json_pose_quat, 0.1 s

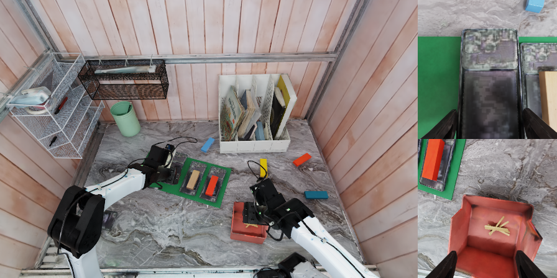R 194 -220 119, 37 15 -92, -11 -97 -21, 65. L 431 86 60, 51 -21 -83, -39 -92 0, 75. Camera -77 -55 889, 63 -4 -78, -9 -100 -2
{"right": {"position": [0.194, -0.220, 0.119], "rotation": [0.092, -0.976, 0.073, -0.182], "gripper": 0.065}, "left": {"position": [0.431, 0.086, 0.060], "rotation": [0.056, 0.939, -0.188, 0.283], "gripper": 0.075}}

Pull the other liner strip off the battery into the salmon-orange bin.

{"right": {"position": [0.195, -0.219, 0.116], "rotation": [0.100, -0.976, 0.080, -0.174], "gripper": 0.066}, "left": {"position": [0.433, 0.086, 0.067], "rotation": [0.057, 0.937, -0.193, 0.286], "gripper": 0.058}}
